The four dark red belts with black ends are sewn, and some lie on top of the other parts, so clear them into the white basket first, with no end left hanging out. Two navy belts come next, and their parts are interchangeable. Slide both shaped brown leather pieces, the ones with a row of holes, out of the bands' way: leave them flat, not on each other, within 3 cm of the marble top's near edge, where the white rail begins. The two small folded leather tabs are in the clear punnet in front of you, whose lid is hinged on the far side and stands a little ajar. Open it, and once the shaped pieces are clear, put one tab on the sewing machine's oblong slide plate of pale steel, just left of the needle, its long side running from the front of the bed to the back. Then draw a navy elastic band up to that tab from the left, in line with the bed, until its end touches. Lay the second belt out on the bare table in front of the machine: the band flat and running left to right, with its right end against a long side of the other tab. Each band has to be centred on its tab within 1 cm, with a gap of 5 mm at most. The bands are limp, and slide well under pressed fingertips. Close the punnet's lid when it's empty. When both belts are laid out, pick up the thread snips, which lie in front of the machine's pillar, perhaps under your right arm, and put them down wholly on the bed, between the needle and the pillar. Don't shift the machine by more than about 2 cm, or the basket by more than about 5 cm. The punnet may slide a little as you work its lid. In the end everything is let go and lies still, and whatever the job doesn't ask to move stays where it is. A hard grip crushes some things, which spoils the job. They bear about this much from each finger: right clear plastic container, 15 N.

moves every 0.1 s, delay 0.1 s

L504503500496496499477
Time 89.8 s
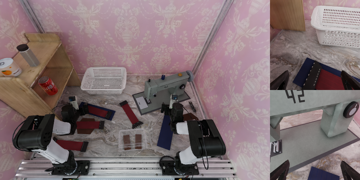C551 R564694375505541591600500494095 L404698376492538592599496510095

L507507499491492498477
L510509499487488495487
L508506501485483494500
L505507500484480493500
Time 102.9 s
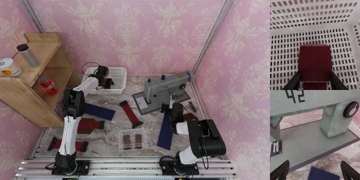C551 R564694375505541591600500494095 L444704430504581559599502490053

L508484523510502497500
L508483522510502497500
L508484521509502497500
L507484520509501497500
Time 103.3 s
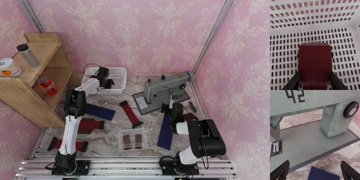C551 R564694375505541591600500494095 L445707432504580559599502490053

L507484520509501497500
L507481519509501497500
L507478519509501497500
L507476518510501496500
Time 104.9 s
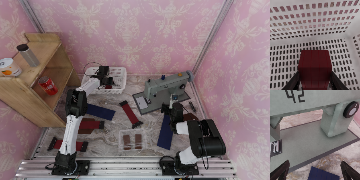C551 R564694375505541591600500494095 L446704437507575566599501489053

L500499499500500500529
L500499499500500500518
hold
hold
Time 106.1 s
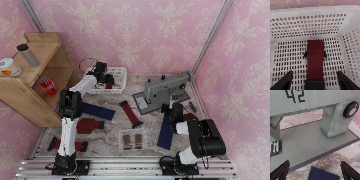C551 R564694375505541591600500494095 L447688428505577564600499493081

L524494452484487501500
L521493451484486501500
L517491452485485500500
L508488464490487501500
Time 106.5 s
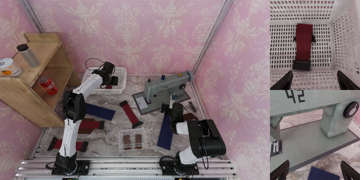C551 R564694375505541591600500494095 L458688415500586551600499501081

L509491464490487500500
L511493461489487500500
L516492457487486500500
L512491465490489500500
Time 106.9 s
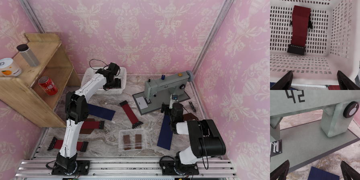C551 R564694375505541591600500494095 L463686406497590543599498510081

L514500464489488501500
L512514460486487502500
L515518456484486501500
L511518466487488502500
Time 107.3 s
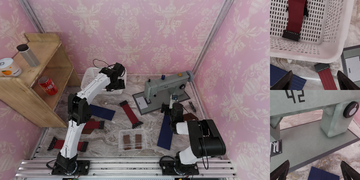C551 R564694375505541591600500494095 L470683397497593536598496519081

L513524464485489502500
L515527463484488501500
L519529459483487500500
L514524466486489501500
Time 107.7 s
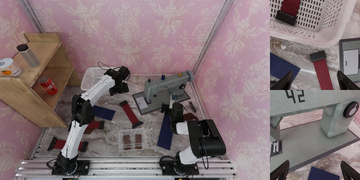C551 R564694375505541591600500494095 L476687389496596527596496528081

L516523464486489500500
L516523463485488500500
L518525461485488500500
L513524466486490501500
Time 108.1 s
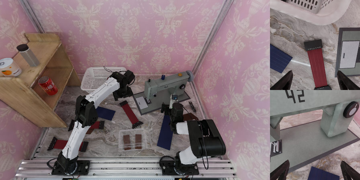C551 R564694375505541591600500494095 L484691381498598518593495537081

L512522468486491501500
L508521471487491502500
L507521473487491503500
L505519476488492503500
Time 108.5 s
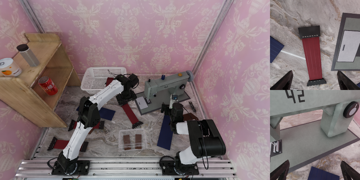C551 R564694375505541591600500494095 L489694375501599510590495543081

L505516478489494503500
L502514479490495503500
L501513480491495504500
L499513481491496504500
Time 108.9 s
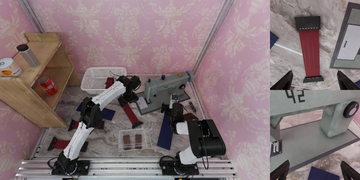C551 R564694375505541591600500494095 L492696372503600506588495547081

L500514481491496505500
L500514481491496505500
L497513483492497505500
L495512484493498505500
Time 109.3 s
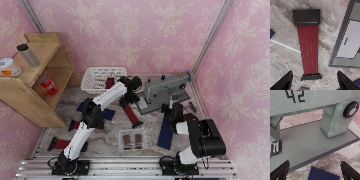C551 R564694375505541591600500494095 L494697371504600504587495549081

L493511486493498506500
L492511487494498506500
L492510487494498506500
L492511487494499506500
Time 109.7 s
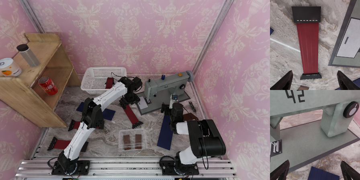C551 R564694375505541591600500494095 L494697370504600503587495550081

L492510488494499506500
L494510491495499505500
L495508494497499504500
L497502498
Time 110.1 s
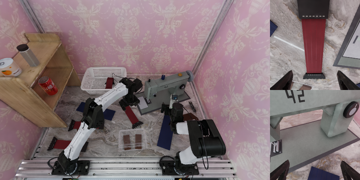C551 R564694375505541591600500494095 L493700367499600497586502551081

L499498501
L499497502
L500497502
L500497502
L500497502
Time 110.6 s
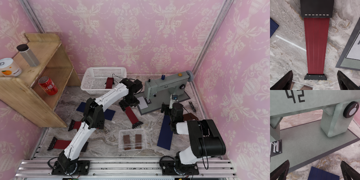C551 R564694375505541591600500494095 L492700367498600497586503551081

L501497501
L501497501
L501497501
L501497501
L502512500
L503523499
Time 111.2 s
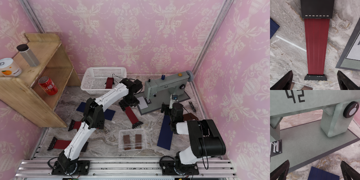C551 R564694375505541591600500494095 L492701367498600498586503551081

L503526499
L506520503503501497500
L509513507504500495500
L507512507504500495500
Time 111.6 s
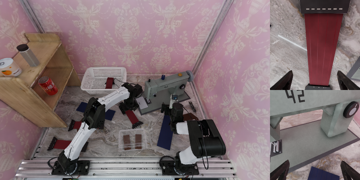C551 R564694375505541591600500494095 L491712365495600495586507550081

L507509506504500496500
L506507505503500496500
L506504505503500496500
L505504504502500497500
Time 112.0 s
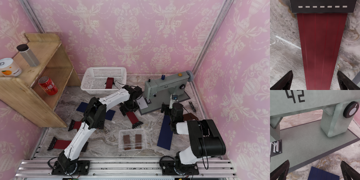C551 R564694375505541591600500494095 L492715366496600496586505551081

L504505502502500497500
L503506502
L502506501
L503505501
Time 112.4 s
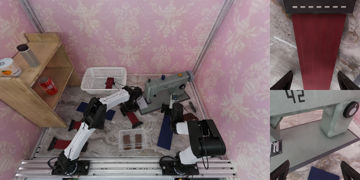C551 R564694375505541591600500494095 L492716366497600498586503551081

L502505501
L502505501
L502504500
L501505500
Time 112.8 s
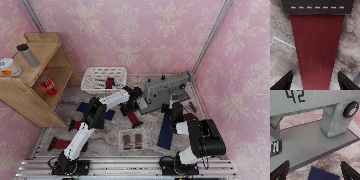C551 R564694375505541591600500494095 L493717366498600498586503551081

L501504500
L501504499
L501504499
L501504499
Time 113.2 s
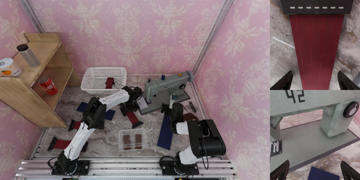C551 R564694375505541591600500494095 L493717366499600499586502551081

L501504499
L500504499
L500504498
L500503498
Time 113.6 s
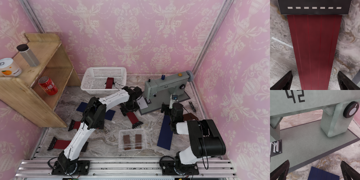C551 R564694375505541591600500494095 L493717367499600499586501551081

L499503498
L499503498
L499503498
L499503498
L499503498499500501495
L499503498499500501495
L499503499499500501491
L499503499499500501491
L499503499499500501491
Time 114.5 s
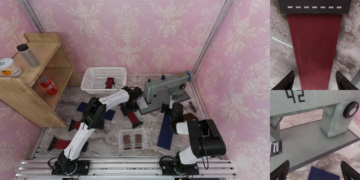C551 R564694375505541591600500494095 L493717366500600499586501551071

L499503499499500501491
L499503499499500501491
L499503499499500501491
L499503499499500501491
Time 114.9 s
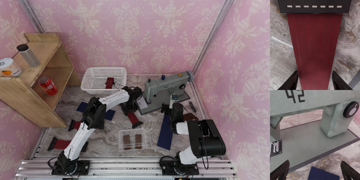C551 R564694375505541591600500494095 L493717366500600499586501551059

L499503499499500501491
L499503499499500501491
L499503499499500501491
L499503499499500501495
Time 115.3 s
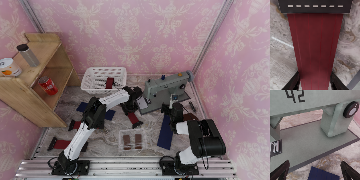C551 R564694375505541591600500494095 L493717366500600499586501551053

L499503499499500501495
L499502499499500501495
L499502499500500501506
L499503499
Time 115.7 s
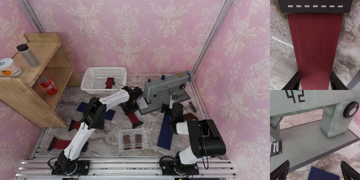C551 R564694375505541591600500494095 L493717366499600498586501551053

L499503499
L499503499
L499503499
L499503499
L499503499
L499503499
L499503499
L499503499
L499503499
L499503499
L499484499
L499466499
L497444501503503502500
L496423503508505502500
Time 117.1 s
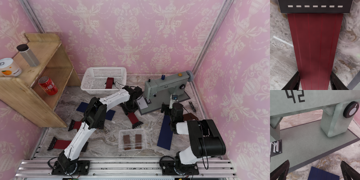C551 R564694375505541591600500494095 L493714366497600496586504551053

L488411510515509503500
L486429507513508503500
L478423511517510504500
L472414521522512503500
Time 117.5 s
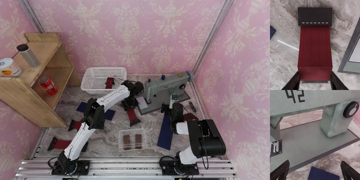C551 R564694375505541591600500494095 L491702367492600502589506545053

L478421521521511501500
L485432518518508498500
L479429523520508499500
L470423531523511500500
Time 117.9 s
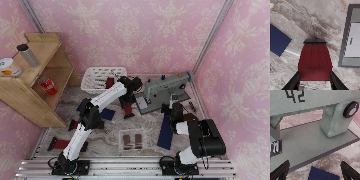C551 R564694375505541591600500494095 L487691370490599514593504536053

L473427528521509499500
L480434521519506497500
L479430524521509498500
L474427535525512499500
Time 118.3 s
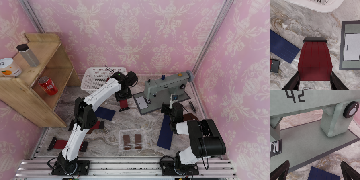C551 R564694375505541591600500494095 L481681376490597524595503530053

L478433531523511498500
L471426540527511498500
L478437529522509498500
L480442533522509499500
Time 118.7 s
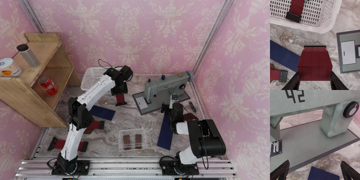C551 R564694375505541591600500494095 L474673385492593537598501520053

L481445537522510499500
L479444544524510498500
L481445538522508498500
L482448540522508497500
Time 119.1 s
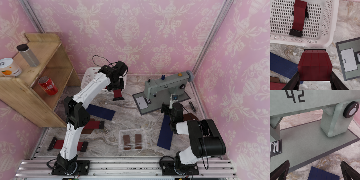C551 R564694375505541591600500494095 L469670395494589545599500512053

L485451542522508497500
L485453548523509497500
L488457540521507497500
L489465543520507497500
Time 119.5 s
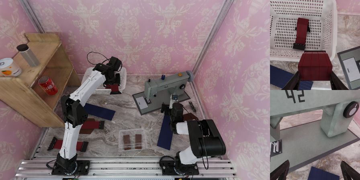C551 R564694375505541591600500494095 L464667405497584554600500506053

L492473545519508497500
L491480550518509498500
L492479542516507498500
L492482538515506498500
